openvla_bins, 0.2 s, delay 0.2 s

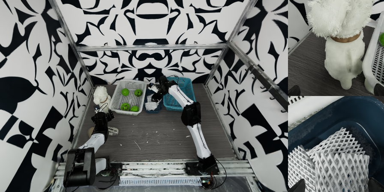R 96 11 1045, -40 37 84, 58 -61 54, 86. L -306 124 908, -30 -43 85, 92 -35 15, 92. Camera 907, 0 -63 -78

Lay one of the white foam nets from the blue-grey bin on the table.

128 128 128 128 128 128 238 128 128 128 128 128 128 255
